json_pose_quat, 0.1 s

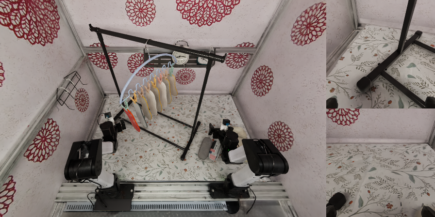R 359 -315 111, 98 -2 -22, -2 -100 -1, 94. L 392 375 115, 92 22 -34, 24 -97 3, 93. Camera -121 49 865, 64 0 -77, -1 -100 0
{"right": {"position": [0.359, -0.315, 0.111], "rotation": [0.005, 0.780, -0.011, 0.626], "gripper": 0.094}, "left": {"position": [0.392, 0.375, 0.115], "rotation": [0.059, -0.810, -0.107, -0.573], "gripper": 0.093}}

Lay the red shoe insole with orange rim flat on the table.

{"right": {"position": [0.359, -0.311, 0.115], "rotation": [0.002, 0.780, -0.008, 0.626], "gripper": 0.054}, "left": {"position": [0.391, 0.373, 0.119], "rotation": [0.053, -0.812, -0.097, -0.574]}}
